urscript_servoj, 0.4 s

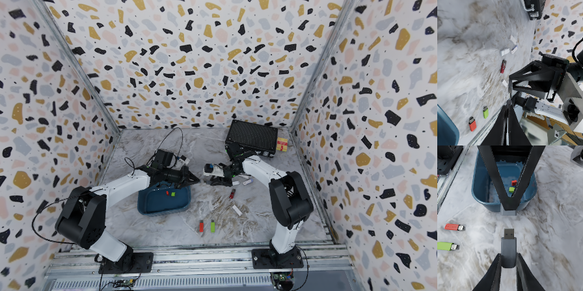R joints 24 104 72 -41 -44 -64, 301 -45 113, -8 71 -70, 100 9 -2, 18. L joints -25 94 57 -15 48 -49, 295 27 141, 6 -85 -52, 7 -52 85, 5. Camera -102 -52 880, 63 -3 -78, -3 -100 1
servoj([0.4174, 1.8131, 1.2492, -0.7117, -0.7679, -1.1101]) # right
rq_move(207) # right
servoj([-0.4408, 1.6452, 0.9952, -0.2659, 0.8316, -0.8573]) # left
rq_move(241) # left

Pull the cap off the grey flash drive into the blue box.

rq_move(255) # right
servoj([-0.4328, 1.6229, 0.9908, -0.2838, 0.8252, -0.8359]) # left
rq_move(255) # left
